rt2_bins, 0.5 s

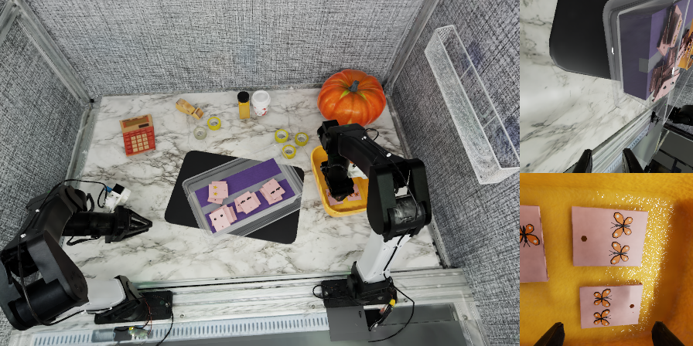R 296 -288 46, -12 -15 -98, -98 -13 14, 64. L 194 266 101, 12 -76 -64, 12 -63 77, 24. Camera -87 -25 889, 47 -3 -88, -6 -100 0

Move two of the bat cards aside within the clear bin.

0 128 131 179 133 124 197 83 128 128 128 128 128 128 187
